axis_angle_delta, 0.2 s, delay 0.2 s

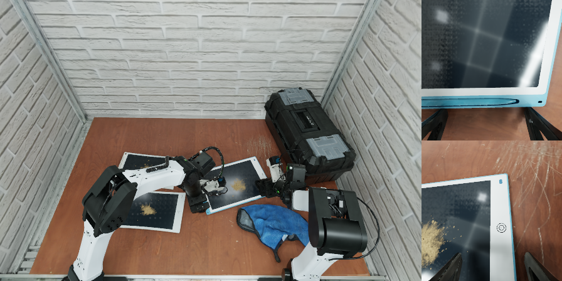R 374 -275 25, 66 34 -67, 32 -93 -16, 70. L 299 -13 14, 6 -17 -98, -95 -30 0, 89. Camera -122 -52 885, 63 0 -77, 0 -100 1

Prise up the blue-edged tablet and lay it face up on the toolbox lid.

right position: -0.4 0.3 -0.9; rotation: 0.63 -0.13 -0.77 0.9
left position: -0.1 0.1 -0.2; rotation: -0.05 0.97 0.23 0.4; gripper: 9.0
